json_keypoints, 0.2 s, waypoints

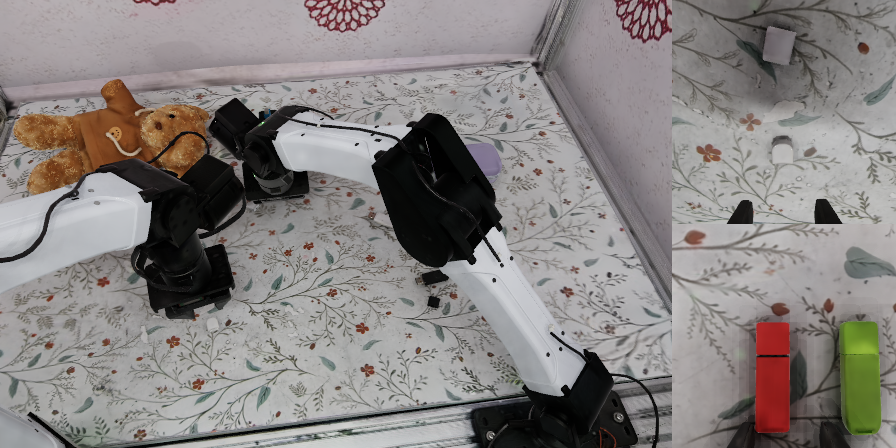R 445 27 16, 46 -3 -89, 1 -100 4, 36. L 206 142 66, -1 0 -100, 22 -98 0, 37. Camera -117 -1 691, 57 -7 -82, -12 -99 0
{"right": {"points": [390.0, 29.9, 122.6, 444.8, 54.4, 15.1, 445.2, -1.3, 17.0]}, "left": {"points": [206.5, 142.8, 185.7, 211.9, 114.6, 65.7, 199.4, 169.7, 65.6]}}

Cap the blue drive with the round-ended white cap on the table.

{"right": {"points": [383.2, 15.4, 163.1, 440.6, 44.9, 58.0, 442.3, -12.0, 58.4]}, "left": {"points": [206.6, 142.6, 185.7, 212.0, 114.3, 65.7, 199.4, 169.9, 65.6]}}
